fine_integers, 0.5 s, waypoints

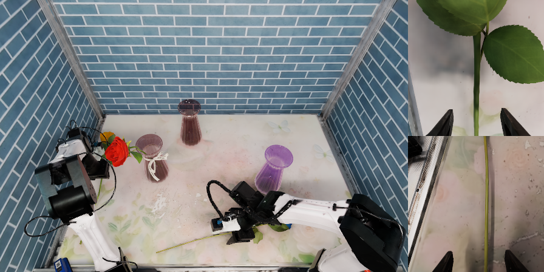R 138 -29 46, -14 51 -85, 97 23 -2, 53. L 364 470 46, 11 -1 -99, 6 -100 1, 51. Camera -119 58 893, 64 -1 -77, -1 -100 0
13759,-2919,4600,-16507,-20732,-4486,5295,36436,47050,4633,31266,996,1659,5125

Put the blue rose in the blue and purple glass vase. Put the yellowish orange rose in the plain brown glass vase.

13981,-2561,2266,-16610,-20889,-4598,5194,37028,47336,3037,31392,959,1954,5168
